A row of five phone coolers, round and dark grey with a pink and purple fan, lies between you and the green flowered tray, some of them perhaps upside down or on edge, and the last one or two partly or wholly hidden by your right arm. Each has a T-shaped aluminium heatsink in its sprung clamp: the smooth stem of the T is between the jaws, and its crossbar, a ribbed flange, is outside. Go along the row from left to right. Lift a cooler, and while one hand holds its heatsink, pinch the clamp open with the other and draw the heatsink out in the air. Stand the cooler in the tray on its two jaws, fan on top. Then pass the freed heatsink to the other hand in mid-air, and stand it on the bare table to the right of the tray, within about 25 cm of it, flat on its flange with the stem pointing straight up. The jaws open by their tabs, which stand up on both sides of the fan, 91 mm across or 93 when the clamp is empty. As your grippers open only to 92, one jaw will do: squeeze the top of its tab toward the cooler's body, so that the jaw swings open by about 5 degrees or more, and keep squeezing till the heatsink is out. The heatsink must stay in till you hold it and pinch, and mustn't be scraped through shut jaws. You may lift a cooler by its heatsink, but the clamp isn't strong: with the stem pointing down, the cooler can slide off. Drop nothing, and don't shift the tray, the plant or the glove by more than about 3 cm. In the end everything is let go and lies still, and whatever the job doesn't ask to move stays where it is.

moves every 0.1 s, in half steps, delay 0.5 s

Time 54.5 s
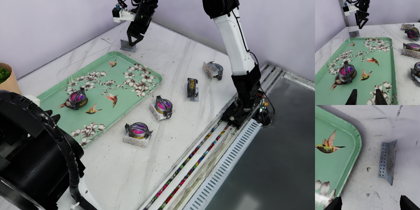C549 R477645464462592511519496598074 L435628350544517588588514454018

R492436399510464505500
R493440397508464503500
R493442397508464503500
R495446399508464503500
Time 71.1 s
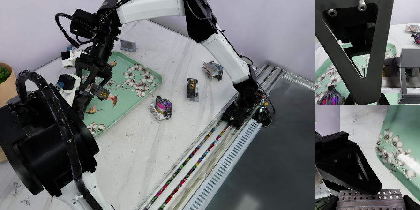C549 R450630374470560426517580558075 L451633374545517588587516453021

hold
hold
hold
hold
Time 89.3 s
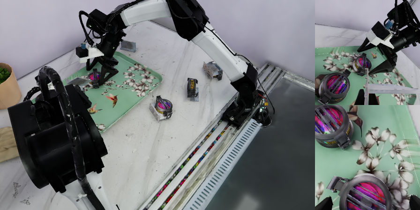C549 R442657421451578461434496575092 L441634382491520598586451517002

R498422507 L524486519484476466498
R510404505498498504500 L523486517484476466498
R521392503495498504500 L522486516484474466498
R523400502495498504500 L511486509488478474498
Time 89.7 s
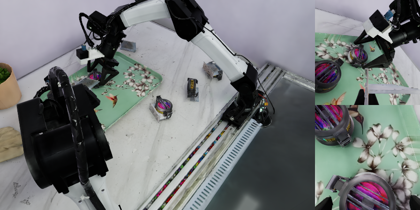C549 R443658420452579461434498575092 L447637384491528596579444523002

R537392494488496508500 L509486508489478475498
R551378482482492510500 L508484506490480477498
R562368473476490512500 L513478512490480477498
R572374464472488514460 L516474513490482477498
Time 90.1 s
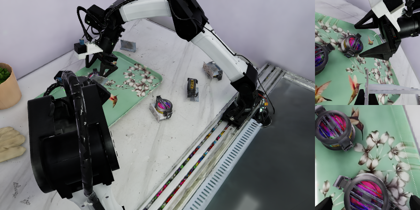C549 R443653421453579461434499575092 L454638387490537592568434534002

R577386457468488512460 L516474513490482477498
R580398452465486509460 L515480508490482477498
R555414460472488511480 L505480503493484485498
R554418461472490511489 L505482503493484485498
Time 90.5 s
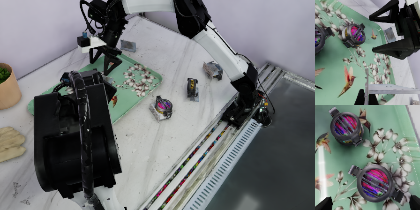C549 R448646421456579457434504575092 L459640388489546588556429544002

R554420459472490511500 L504482505493486485498
R557418459472490511500 L507480508494486487498
R551416464475492514500 L507482508494488487498
R538424470479494513500 L501486504493488492498
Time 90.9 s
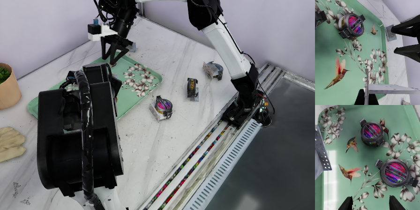C549 R459636418458573447431513571039 L463640391491552585545426550002

R525438468482496513500 L498488504493490492498
R515448466484496512500 L498490504493490492498
R511454464485498510500 L498492504493490492498
R507452465489498512500 L501494504493492495498
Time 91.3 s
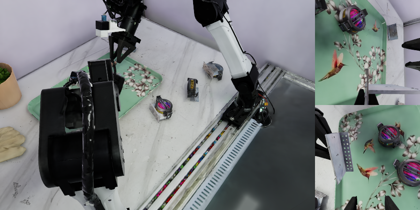C549 R467632414461568438429520567033 L466639392491555583537424554002

R504452468491498513500 L500496503493492495498
R500450466489498515500 L498498504493492495498
R498450464488498513500 L498496504493492495498
R500452466489498512500 L495494504495492497498
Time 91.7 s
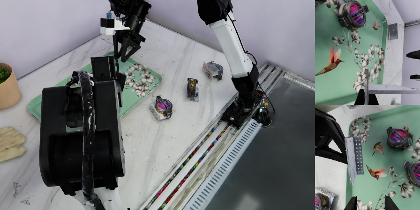C549 R470630412461565434428523565033 L467639392492557582532424556002

R501450473489498512500 L494494502494494500498
R500448479492500512500 L491494502496494501498
R500446482492500512500 L490494501496494501498
R500448482492500512500 L491492502497494503498
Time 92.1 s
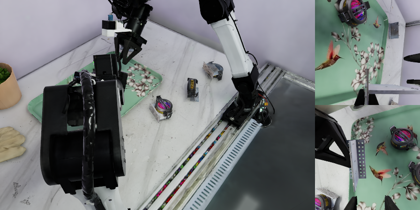C549 R471631409462563433428525564033 L469639393492559581528424558002

R500448482492498512500 L491492502497496503498
R501454483494498511500 L491492502
R500470487495498507500 L494498500
R499486493 L496502498
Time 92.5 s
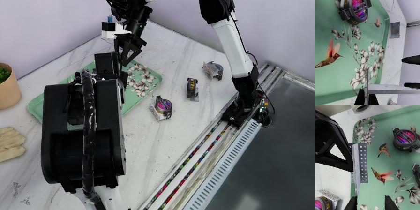C549 R471631408462562432427526564033 L469639393493560580526424559002

L497502497
hold
hold
hold
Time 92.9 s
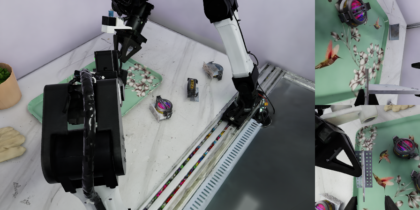C549 R471625406459559431426523563033 L469638394491560580526424560002

R497502503
R497502503
R500504503
R500506503
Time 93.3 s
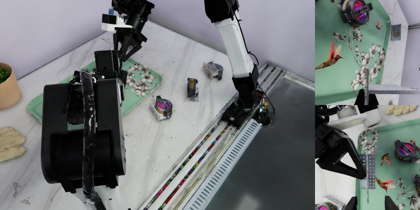C549 R471624405459558430426523563033 L469638393491561579526425561002

R500506503
R500506503
R500506500
R500506503
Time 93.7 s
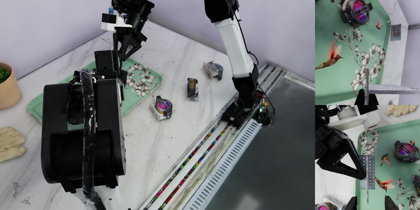C549 R471624405459558430425523563033 L469638393491561579526425561002

R501506502
R501506502
R501506502
R501506502
R501506502
R500510497
R499512493
R498522483497502497500
R496528474
R494530468
R489518472
R487506479502502506500
R487498485504502507500
R488492486504502507500
R490492485504502507500
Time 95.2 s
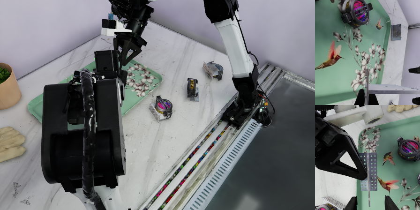C549 R471628403460558429426526562033 L469638393491561579526425561002

R491492484502502506500
R491492487502502506500
R491488487504502507500
R493486492504502507500
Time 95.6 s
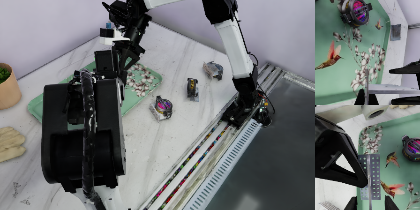C549 R470632399461558428426527562033 L469638393491561579526425561002

R498484494502502506500
R499480498504502507500
R499480498505502506500
R500480497504502505489
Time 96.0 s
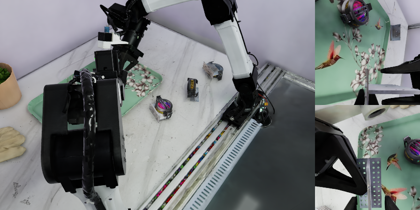C549 R468634397461558428426527562033 L469638393491561579526425561002

R500480497504502505489
R502482499504500505494
R500490500
hold
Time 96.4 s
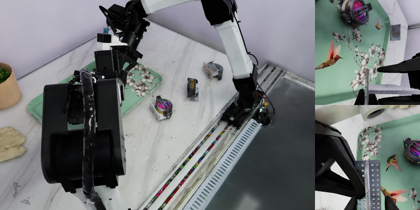C549 R468635397461557428427527562033 L469638393491561579526425561002

R500506500
R500504500500500500478
R500504500500500500478
R500504500500500500492
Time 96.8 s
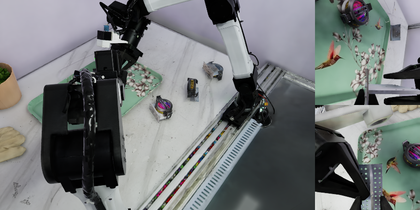C549 R468632396459557429426525563023 L469638393491561579526425561002

hold
hold
hold
hold
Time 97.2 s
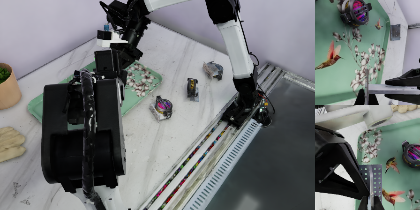C549 R468632396459558430426524563005 L469638393491561579526425561002

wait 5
L498498501500498500516
L500500500500500500516
L500500500500500500513
hold
L501494492
L501488483
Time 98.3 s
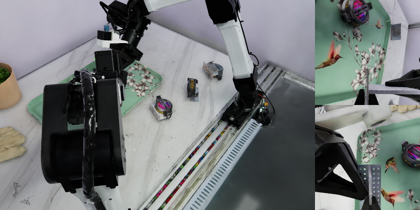C549 R468632396459558430426524563002 L469639393491561579526425561004

L502476466
L507470449
R503500513503500497499 L520480438492504507500
R507504523506500498499 L533488434489506515500
R514510546515500495499 L544512441484510527500
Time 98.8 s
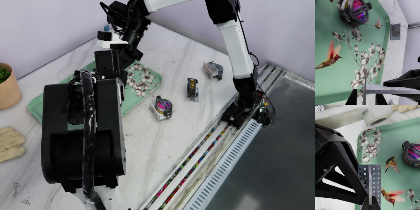C549 R468633396459558430426524563002 L469638393491560579526425560018

R517514562520500496499 L554540446477514538500
R524522585525502492499 L549556453473514545493
R530532599528502489499 L542558453473512545493
R529536583524500488499 L524544461479508540500
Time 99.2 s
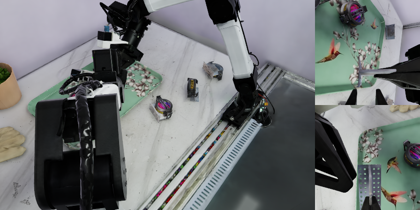C549 R468633396460558429426525563002 L470631387490558581527423558018

R532540580524498485499 L518536463480508538500
R534540582527498485499 L515534463482506537500
R536538593528498484499 L521534463480508538500
R530532575521498487499 L512532468484506530500
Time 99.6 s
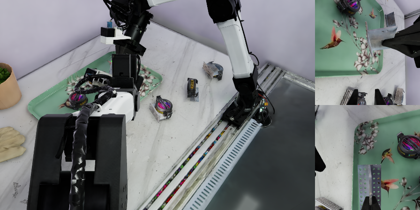C549 R470632402460563433426521564002 L479631382489559580541429558015

R531534576522498486499 L509532468482506531500
R535536578524496485499 L512536465481506533500
R537538589525498483499 L523540462479508537500
R531534576522498486499 L515540466481506530500
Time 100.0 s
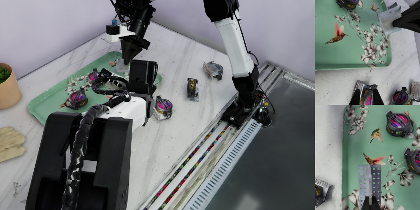C549 R475635415463573443428516568002 L486635378483561577557442558012

R535534578521500485499 L510544465478504532500
R538534581522498483499 L508548464478504535500
R540536592525498483499 L517552462476506539500
R535534578521500485499 L511550467476506534500
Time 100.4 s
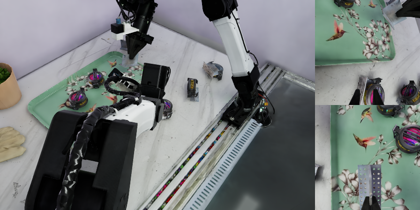C549 R478638426466580451429511569002 L491636376480561577566451557012

R538536578521498485499 L507552465476504537500
R538536581522498483499 L510550462477504541500
R538536586525498483499 L517550462476506542500
R543544592525500483499 L524552458475510548500
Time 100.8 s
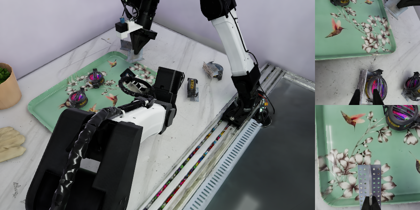C549 R482640437469587461429507570002 L496637374476560576573459554011

R540550587522498483499 L518546460477508549500
R532548573519498486499 L514538467478506545500
R520554554515498490499 L509532471480506544500
R513554536512498492499 L507524475483504541500
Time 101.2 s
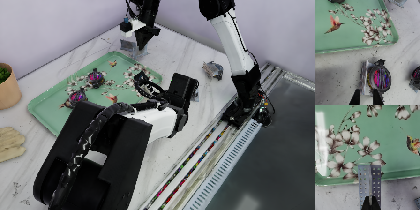C549 R486643447473592470430502571002 L502641371473560575580471552011

R511556525508498493499 L506524474484504540500
R511556519505500493499 L500524476485502537500
R510550518503500495499 L490526485486500533500
R512546516503500495499 L481526493488500529500
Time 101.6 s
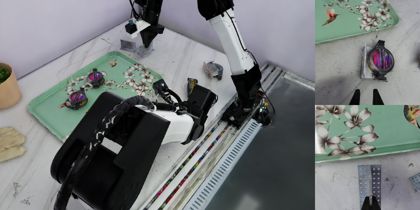C549 R490648457478595479430500571002 L508646366469561573587488548011

R513544515502500493499 L480528496488500526500
R512544514502500493499 L482528500490500525500
R512542514499500493499 L483528502490502525500
R513542512499500493499 L484526503491502523500
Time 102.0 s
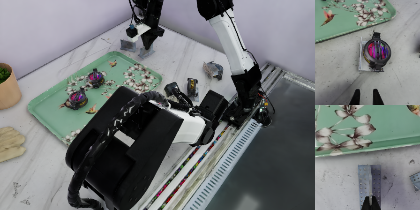C549 R491652459479596482430498571002 L513648364465559573590499544011

R515538511499500493499 L484520500491500521500
R515532511500500494499 L482516497492498518500
R516528510499500493499 L482514494493496517500
R516526510499500493499 L482512494493496517500
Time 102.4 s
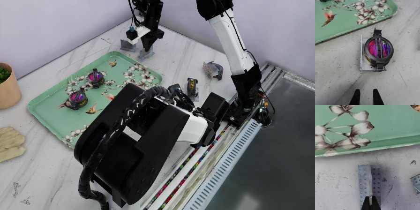C549 R490655460479596483430497571002 L512650365463559572590504544011

R513524509499500493499 L482512494493496517500
R513524509500500494499 L482512494492498515500
R513522509 L483512493492498512500
R509514508 L486508493494498511500
